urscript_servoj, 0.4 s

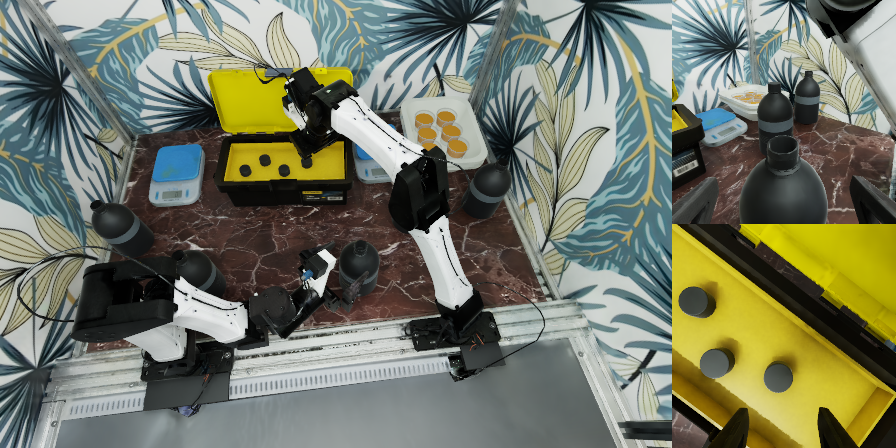R joints 33 129 132 -66 3 1, 452 -11 178, 38 21 -90, 53 -85 2, 46. L joints -86 91 22 71 -34 2, 125 -66 182, 62 -78 1, -78 -62 0, 90. Camera -181 -28 852, 51 -4 -86, -10 -99 -2
servoj([0.5782, 2.2540, 2.3073, -1.1580, 0.0483, 0.0098]) # right
rq_move(124) # right
servoj([-1.5044, 1.5859, 0.3787, 1.2465, -0.5984, 0.0354]) # left
rq_move(0) # left

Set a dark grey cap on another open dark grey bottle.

servoj([0.5771, 2.2768, 2.2900, -1.1021, 0.0153, -0.0051]) # right
rq_move(123) # right
rq_move(1) # left
